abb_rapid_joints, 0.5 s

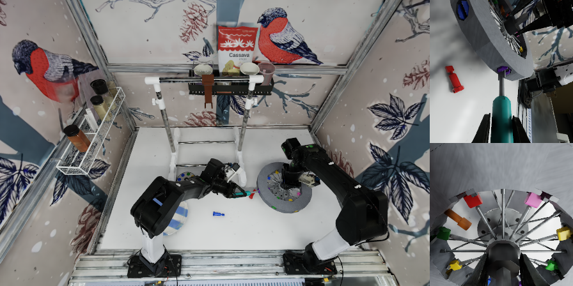R joints 12 95 78 -72 1 113, 293 -247 130, 2 0 -100, -98 19 -2, 32. L joints -36 106 54 12 58 -20, 255 -53 111, -16 -92 -36, -59 -20 78, 21. Camera -93 87 894, 63 -2 -77, -1 -100 1
T_ROB_R: MoveAbsJ [12.5,94.6,77.8,-72.4,1.0,112.7], vmax, fine, tool0;
T_ROB_R: g_MoveTo 32.1;
T_ROB_L: MoveAbsJ [-36.2,106.2,53.8,11.8,57.5,-19.9], vmax, fine, tool0;
T_ROB_L: g_MoveTo 20.7;

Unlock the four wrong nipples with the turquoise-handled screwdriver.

T_ROB_R: MoveAbsJ [12.2,94.5,78.0,-72.1,0.1,112.2], vmax, fine, tool0;
T_ROB_R: g_MoveTo 0.0;
T_ROB_L: MoveAbsJ [-33.9,102.6,51.1,7.0,59.6,-13.7], vmax, fine, tool0;
T_ROB_L: g_MoveTo 0.0;
